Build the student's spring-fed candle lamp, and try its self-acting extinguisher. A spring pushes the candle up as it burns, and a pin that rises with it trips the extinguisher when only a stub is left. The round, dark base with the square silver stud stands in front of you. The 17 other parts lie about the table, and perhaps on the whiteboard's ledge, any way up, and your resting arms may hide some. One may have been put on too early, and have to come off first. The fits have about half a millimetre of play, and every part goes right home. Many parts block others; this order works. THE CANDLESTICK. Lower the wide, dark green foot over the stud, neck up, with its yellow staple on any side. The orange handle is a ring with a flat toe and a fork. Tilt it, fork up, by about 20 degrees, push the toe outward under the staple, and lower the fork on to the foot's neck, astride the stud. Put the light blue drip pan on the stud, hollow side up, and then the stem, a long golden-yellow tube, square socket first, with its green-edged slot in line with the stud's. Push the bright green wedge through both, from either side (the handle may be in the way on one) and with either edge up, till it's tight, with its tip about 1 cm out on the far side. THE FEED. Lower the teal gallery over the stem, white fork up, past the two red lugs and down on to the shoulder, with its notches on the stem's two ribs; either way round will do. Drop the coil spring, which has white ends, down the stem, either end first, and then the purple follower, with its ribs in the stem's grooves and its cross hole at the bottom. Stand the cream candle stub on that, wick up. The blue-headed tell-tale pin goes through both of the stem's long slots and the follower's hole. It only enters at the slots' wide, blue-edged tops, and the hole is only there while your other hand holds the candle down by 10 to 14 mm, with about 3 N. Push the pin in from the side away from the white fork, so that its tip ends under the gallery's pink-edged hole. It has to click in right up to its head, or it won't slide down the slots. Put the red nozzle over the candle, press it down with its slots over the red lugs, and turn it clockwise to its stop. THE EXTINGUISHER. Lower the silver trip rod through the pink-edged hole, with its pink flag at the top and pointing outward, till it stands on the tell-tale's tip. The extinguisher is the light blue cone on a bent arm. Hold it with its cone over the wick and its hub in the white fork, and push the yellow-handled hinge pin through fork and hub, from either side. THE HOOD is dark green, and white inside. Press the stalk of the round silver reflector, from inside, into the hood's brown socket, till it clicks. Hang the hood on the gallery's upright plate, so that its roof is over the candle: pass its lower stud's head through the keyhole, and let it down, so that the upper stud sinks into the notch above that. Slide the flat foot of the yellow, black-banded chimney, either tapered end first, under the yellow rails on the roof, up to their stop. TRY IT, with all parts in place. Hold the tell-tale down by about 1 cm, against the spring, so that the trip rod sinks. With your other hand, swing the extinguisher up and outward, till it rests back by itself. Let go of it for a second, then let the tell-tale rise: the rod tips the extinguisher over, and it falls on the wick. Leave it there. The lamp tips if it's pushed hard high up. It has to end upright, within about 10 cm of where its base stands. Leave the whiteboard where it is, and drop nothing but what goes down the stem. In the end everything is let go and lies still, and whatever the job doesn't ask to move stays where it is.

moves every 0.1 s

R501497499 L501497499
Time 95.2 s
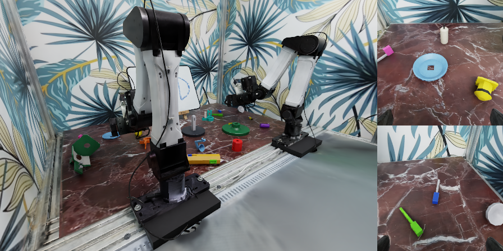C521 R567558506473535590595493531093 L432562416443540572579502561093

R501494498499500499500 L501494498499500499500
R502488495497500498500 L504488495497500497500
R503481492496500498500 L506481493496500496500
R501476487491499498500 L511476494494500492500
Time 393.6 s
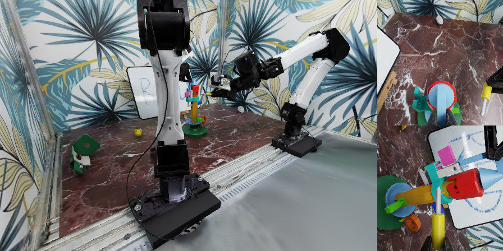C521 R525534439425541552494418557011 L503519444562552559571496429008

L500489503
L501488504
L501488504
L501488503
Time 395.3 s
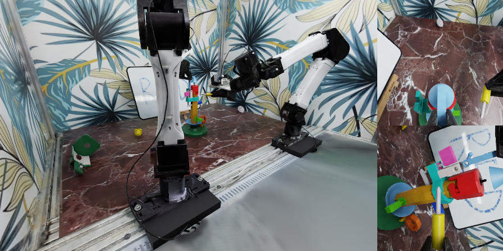C521 R525534439425541552494418557011 L503516445563551559570496429008

hold
L501500500
L501501500501500499493
hold
L501503499
L501506498
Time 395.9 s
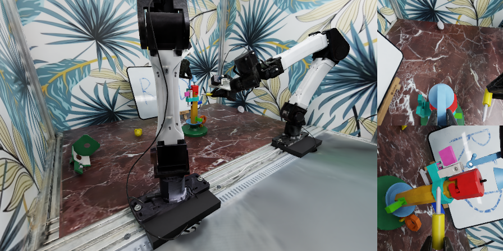C521 R525534439425541552494418557011 L503515446563549560570499429008

L501509497
L501511496
L501513496497500499493
L501512496497500499493
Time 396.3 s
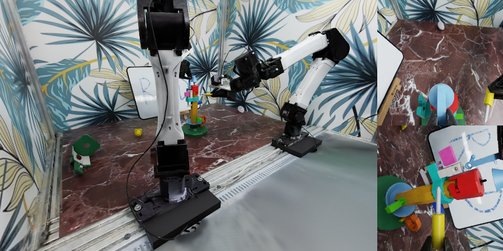C521 R525534439425541552494418557011 L503516446563549561570499429008

L501513496
L501515496497500499493
L501516496497500499493
L500513496497500499493
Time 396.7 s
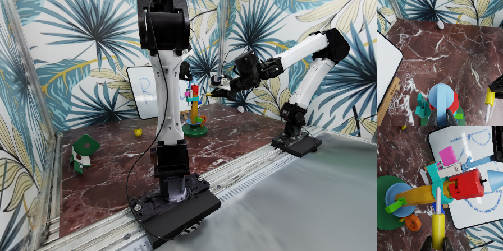C521 R525534439425541552494418557011 L503517446563549560570499428008

L500511496497500499493
L500511496497500499493
L500511496497500499493
L500511496496499499493
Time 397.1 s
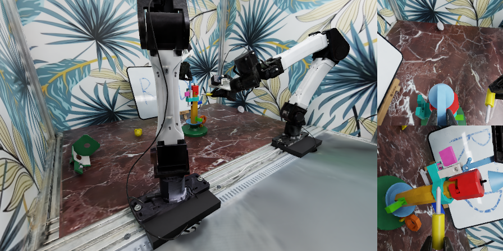C521 R525534439425541552494418557011 L504517446563548561569499428008

L499511496496499499493
L499511495495499500493
L499511495495499500493
L499511495495499500493
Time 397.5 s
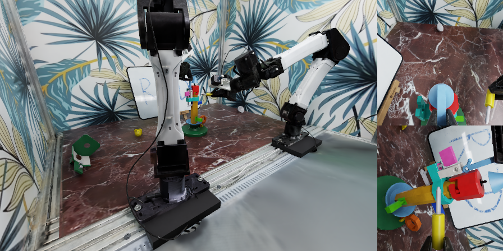C521 R525534439425541552494418557011 L504517446564547561569500428008

L499511496495499500493
L499510496495499500493
L499510496495499500493
L499510496495499500493
L499509497495499500493
L499507497495499500493
L499506497495499500493
L499504497495499500493
L499503497496499500493
L499502497496499500493
L499502497496499500493
L500502497496499500493
L500502496496499500493
L500502496496499500493
L499502496496499500493
L499502496496499500493
L500502496496499500493
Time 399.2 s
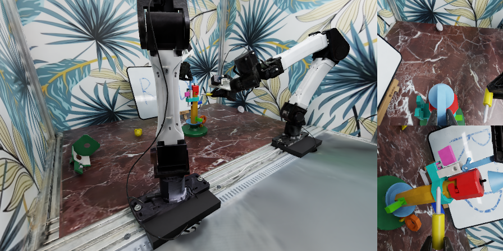C521 R525534439425541552494418557011 L504517445564548560569499428008

L500503497497499500493
L500502498
L499502498
hold
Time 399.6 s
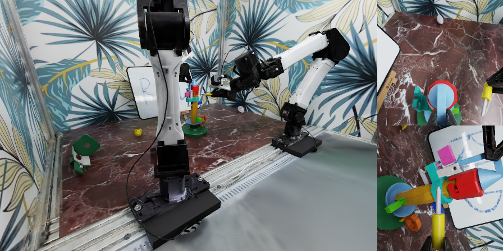C521 R525534439425541552494418557011 L503519444562552559571495430008

L503495501503502499493
L503494501503502499493
L503495501503502499493
L503494501503502499493
L503495501503502499493
L503495501503502499493
L503495501503501499493
L502495501
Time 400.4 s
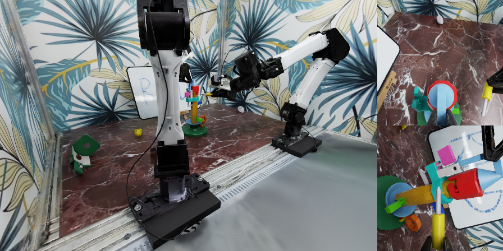C521 R525534439425541551494418557011 L503520444562552559571495430008

L502494501
L502494501
L502494501
L502494501
L502495501
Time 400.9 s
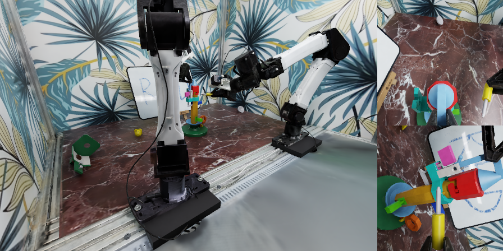C521 R525534439425541551494418557011 L503519444562551559571495429008

L501495500
L501496500
L501496500
L501497500
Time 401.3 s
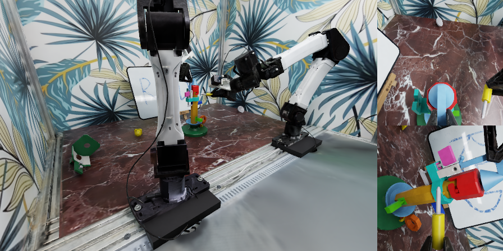C521 R525534439425541551494418557011 L503519444563550559570496429008

L500497500
L500498500
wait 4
L500501500501500501493
L501502499503500502493
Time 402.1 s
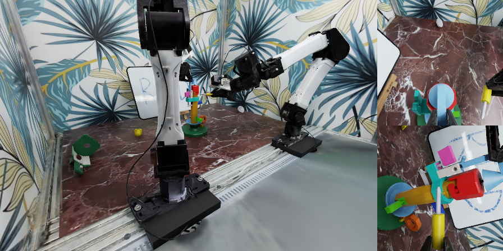C521 R525534439425541551494418557011 L504518444563550560570497429008

L500504499502500502493
L500507500
L500507500
L500507500
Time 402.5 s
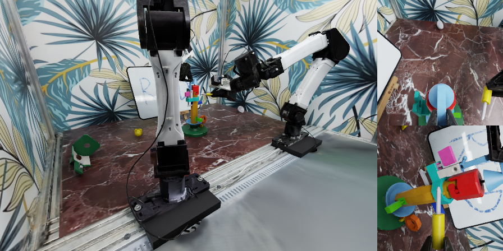C521 R525534439425541551494418557011 L504518444563548561570498429008

L499507500
L499507500
L499507500
L499507500
L499507500
L499507500
L499506500
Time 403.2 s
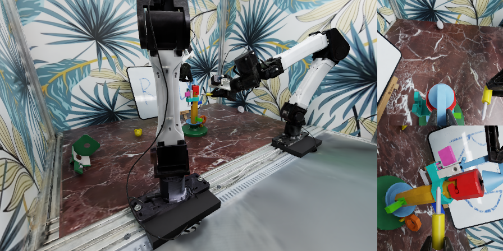C521 R525535439425541551494418557011 L504519444563548561570499428008

L499505500
L499505500
L499505500
L499504500
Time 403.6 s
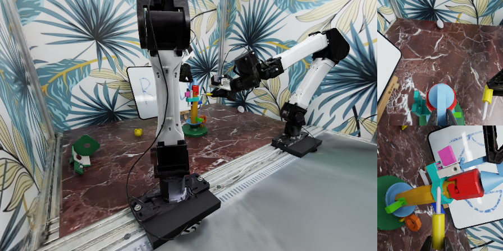C521 R525535439425541551494418557011 L504519444563549561570499429008

L499503500
L499503500
L499503500
L499503500
L499502500
L499502500
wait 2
R500500498494501501490 L499502500
R499500496488502502490 L499502501
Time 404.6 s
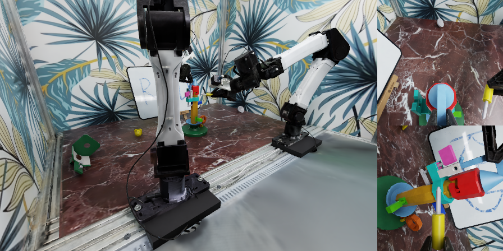C521 R526535439425543551494419559011 L504519444562549561570499429008

R500498491475504505490 L499503501
R500494487464507508490 L498503501
R504491481450513509490 L498503501
R510492477439518508490 L498502500
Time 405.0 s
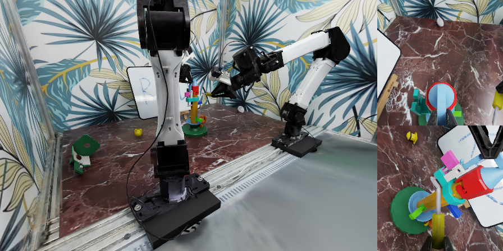C521 R525534435425551541501438578011 L504520444562550560570499429008

R510488475433521508490 L498502500
R509485473430523509490 L498502500
R499484475430523511490 L499502500
R489484477431523513490 L499502500
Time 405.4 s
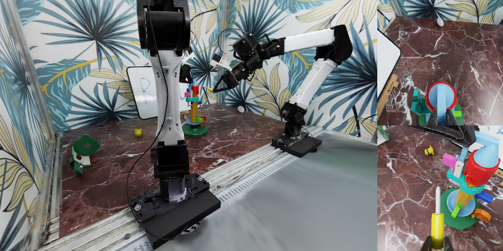C521 R526529428424562520524498597011 L504520444562550560570499429008

R480492485435522512490
R474499490438520511490
R472505497449517508490
R475508501458513506490
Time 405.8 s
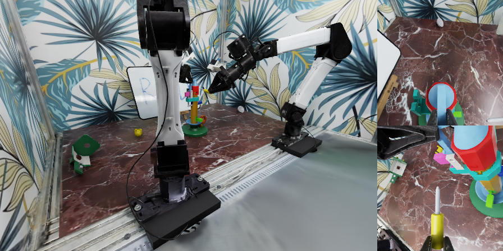C521 R521530427421561501545557569011 L504520444562549561570499429008

R480508504472508503490
R483506507482505502490
R484501507490502502490
R485497508495501503490
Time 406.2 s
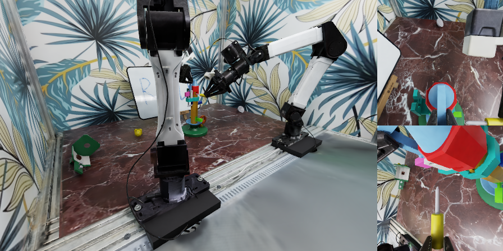C521 R517534429422562495550568553011 L504520444562549561570499429008

R487493508498500504490
R488490507500500504490
R489488505500499505490
R490489504501499504490
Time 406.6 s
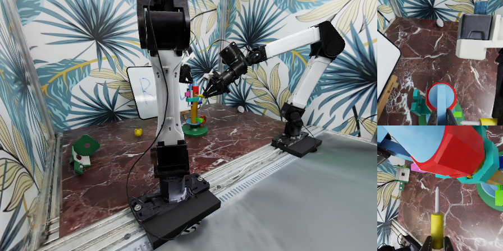C521 R516535430422562494551569551011 L504520444562549561570499429008

R491490504501499504490
R492491504501500503490
R492491504501500503490
R493492503501500503490
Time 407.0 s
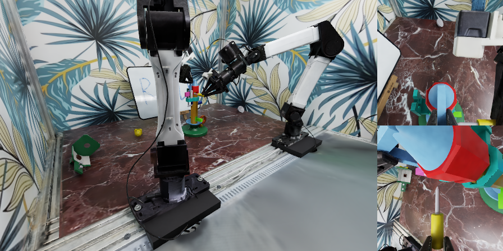C521 R515534430421561494550570551011 L504520444562549561570499428008

R496495502
R498498501
hold
hold
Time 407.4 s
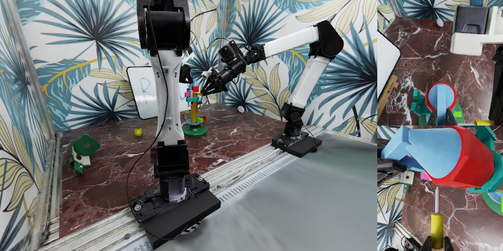C521 R514532431420559494549571551011 L504520444562549561570499428008

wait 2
R499500502502499498490 L499500500
R498500504503499497490 L499499500
R499501504503499496490
R503505502502500496490
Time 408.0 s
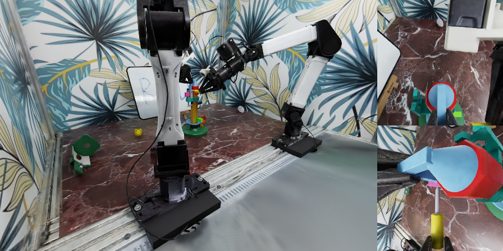C521 R512530432419559494547570554011 L504520444563549561570499428008

R505508500501500495490 L499498501
R505509500500501496490 L499498501
R505508500500501496490 L499498501
R505507500500501496490 L499497501
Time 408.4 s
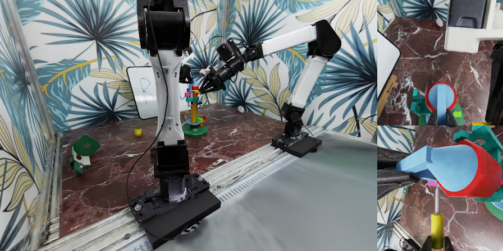C521 R512531432420560494548569554011 L504520444563549560570499428008

R504507500500500497490 L499497501
R504506500500500497490 L499497501
R504506500500501497490 L499497501
R504506500 L499497501
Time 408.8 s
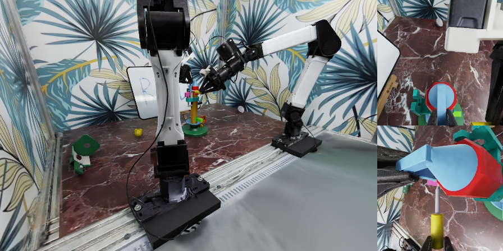C521 R512531432420560494548569554011 L504520444563550560570499428008

R504506500 L500498501
R504506501 L500498501
R504506501 L500498501
R504506501 L500498501
R504506501
R504506501
R503505501
R503505501
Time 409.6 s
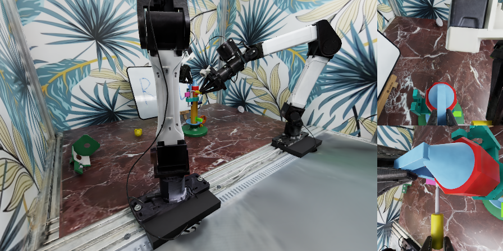C521 R513532432422562495550568554011 L504520444563550560570499428008

R502505501
R496496500
R492490499499498506490
R491489498499498506490
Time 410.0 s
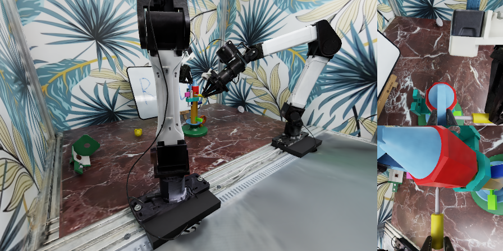C521 R515535433425566496554565553011 L504520444563550560570499428008

R491489497499498506490
R492491498500498505490
R494493498500498504490
R497495498500499503490
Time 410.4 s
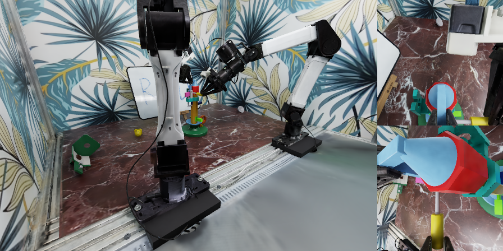C521 R514533433422563496552567553011 L504520444563550560570499428008

R498497499
hold
hold
hold
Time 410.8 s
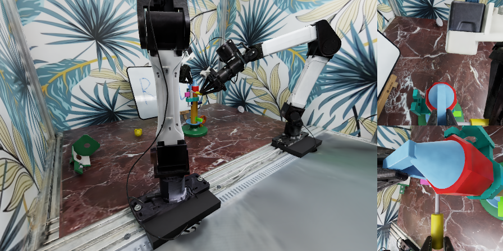C521 R513532432421561495550568554011 L504520444563550560570499428008

hold
R501500499500499499490 L499499500
R500500499 L499498500
R499500500 L499498500
R498500501
R497499502
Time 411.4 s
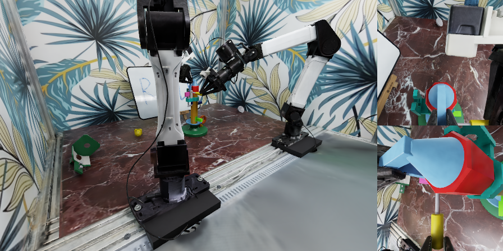C521 R513533432421562495550568554011 L504520444563550560570498428008

R497498503
R496496504
R496495505
R496495505
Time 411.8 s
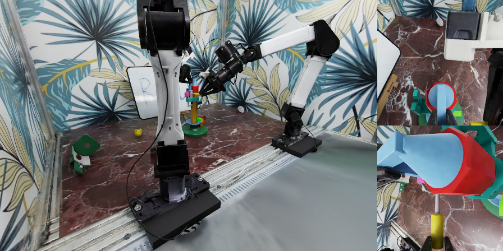C521 R512533432422562493550568553011 L504520444562550560570499428008

R497495505
R497495505
R497494505
R497494505
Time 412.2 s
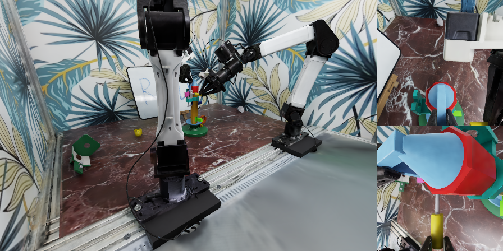C521 R512533432422563493550568553011 L504520444562550560570499429008

R497495505
R498495504
R498495504
R498495504
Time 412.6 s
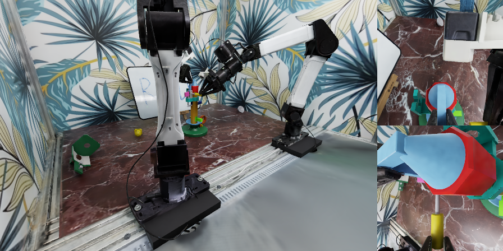C521 R512533432423563492550568554011 L504520444562550560570499429008

R498495504
R498495503
R498496503
R498496503
R498496503
R498497503
R498497502
R498497502
R498497502
R498498502
R498498502
R499498502
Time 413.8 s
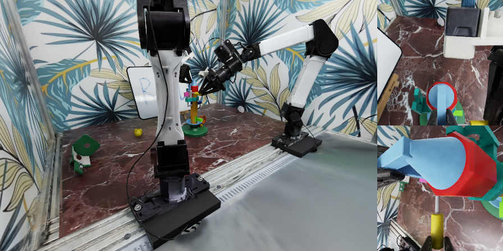C521 R512532433422562494550568554011 L503520444562550560570499429007

R499498502
R501501496
R501501496
R501501496
R500501497498500500509 L500499500500500500509
R499500498497501500500 L501500500
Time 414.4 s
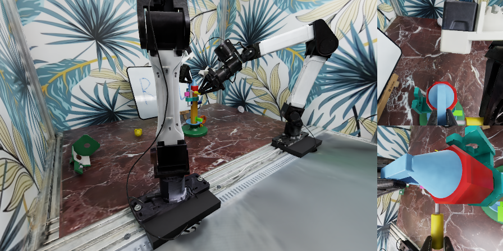C521 R511532434422562495550568554011 L503520444562550560570499429008

R499500499497501500500 L501500501
hold
R498500500
R497500501
R497499502
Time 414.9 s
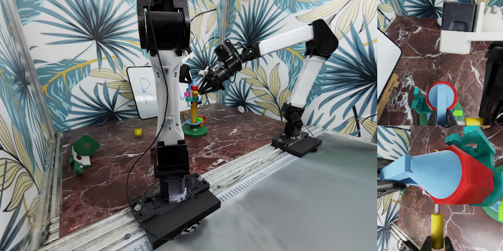C521 R511532434422562495550568553011 L503520444562550560570499429008

R497499503
R498499502
R498499502
R499499502
R499499502
R499499502
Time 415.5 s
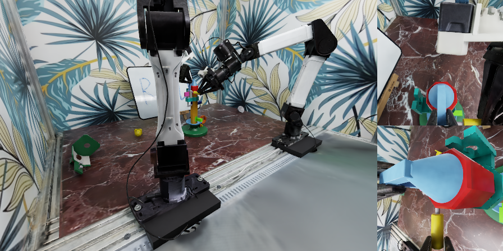C521 R511532434422562495550568553011 L503520444562550560570499429008

R499499502
hold
hold
hold
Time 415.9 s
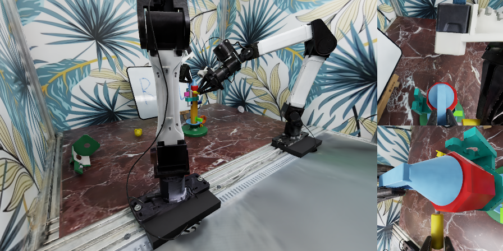C521 R510532434421562494550569552011 L503520444562550561570499429008

hold
hold
hold
hold
hold
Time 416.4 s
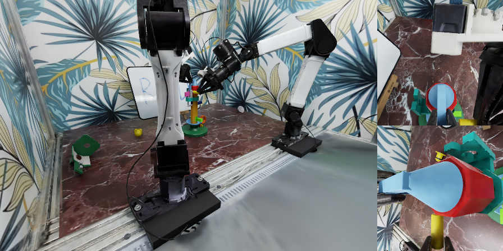C521 R510532435421562494550569552011 L504520444563550560570499429008

R500501497501500501500 L499500500500500500514
R500502497 L500500500500500500512
R500503496 L499499501501500500507
R500503496 L499498502
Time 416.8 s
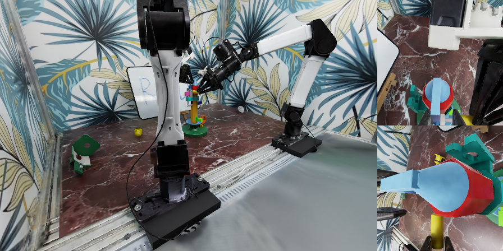C521 R510531436421561496551569551011 L504520444563551559570497429020

R500503497 L499497502
R500502497 L499497502
R498502498 L500497502
R497502499501498501500 L500498502
R496502500 L500498502
R496502501 L500498502
R495501502
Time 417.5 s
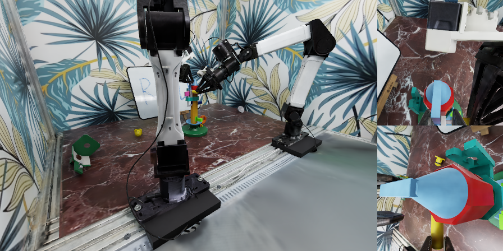C521 R509532437421561497551569551011 L504520444563550560570498429020

R495501502
R496499503502499501500
R497498504
R497498504503500501500
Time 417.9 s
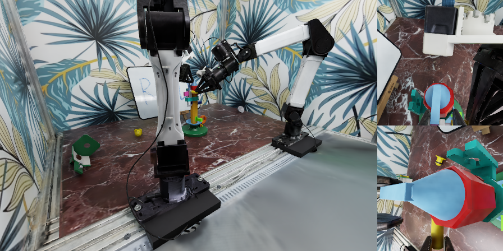C521 R508532437421561496551570551011 L504519445563549560570499429020

R496498505503500501500
R496498505503500501500
R497498505503500501500
R497498504503500502500
R497498504503500502500
R497498504503500502500
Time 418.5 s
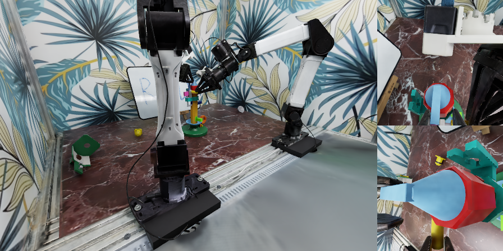C521 R508532437421561496551569551011 L504519445563549560570499429020

R497498504503500502500
R497498504
R497498504
R498500503501500500500 L499501500
R498500502500499498500 L498501501
R499501501499498497500 L497500499
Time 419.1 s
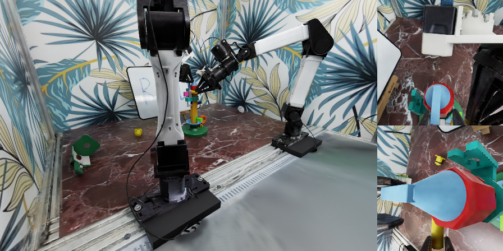C521 R508531437422562495551569551011 L504519445563549561570499429020

R499501500498498496500 L497499497
R500501499498498496500 L495496493
R501501497498497496500 L493494490
R503502495498497497500 L493494491
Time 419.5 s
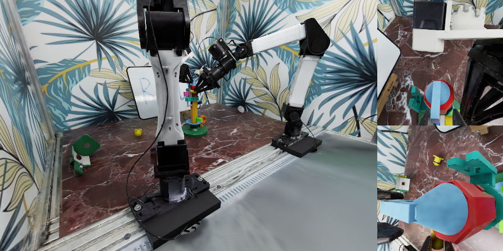C521 R507531438423564495553568551011 L503520444563550560570497429020

R504502493498497497500 L493491490
R505502492498497498500 L495488490
R506502491498497498500 L494486489
R506502491498497498500 L494485490
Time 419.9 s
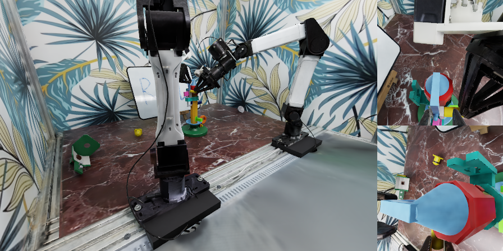C521 R507531438423564495553568551011 L501519442563550559570496429020

R506502491498497498500 L493486490
R506502491498497498500 L494485490
R506502491498497498500 L494485492
R506502491498498498500 L496485494
